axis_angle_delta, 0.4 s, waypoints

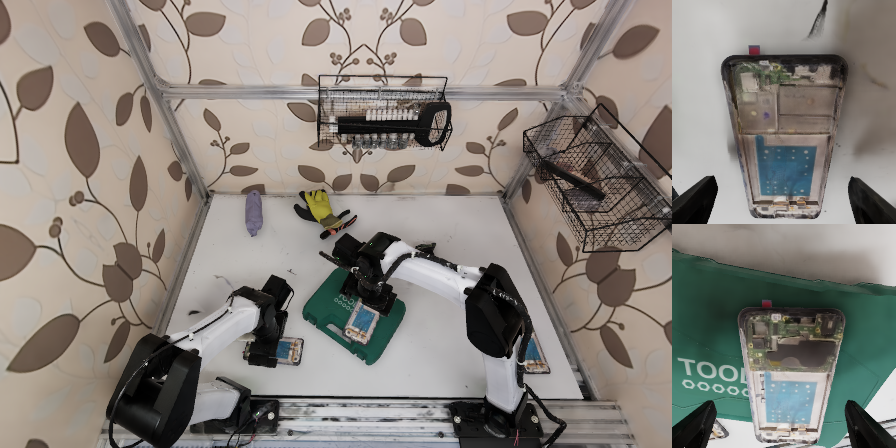R 251 -9 94, 0 2 -100, -46 -89 -2, 91. L 161 236 33, 0 -1 -100, 99 -11 0, 92. Camera -135 62 899, 63 1 -77, 1 -100 -1

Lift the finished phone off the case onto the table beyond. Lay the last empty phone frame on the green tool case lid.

right position: -0.3 -0.5 -0.3; rotation: -0.88 0.47 -0.10 1.8; gripper: 9.1
left position: 0.1 0.2 -0.4; rotation: 0.65 0.17 0.74 1.1; gripper: 9.2
